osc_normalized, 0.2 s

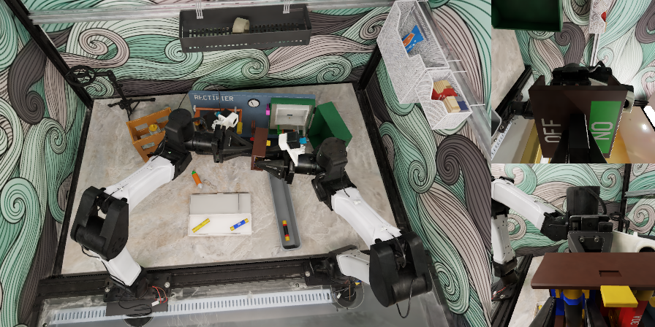R 267 -86 288, 19 98 0, 98 -19 -9, 25. L 301 -52 294, -22 -98 -2, 4 -3 100, 13. Camera -103 -26 992, 46 -2 -89, -7 -100 -1

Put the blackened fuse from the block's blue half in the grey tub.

[0.000, 0.000, 0.000, 0.000, 0.000, 0.000, 0.47, 0.000, 0.000, 0.000, 0.000, 0.000, 0.000, 1.00]
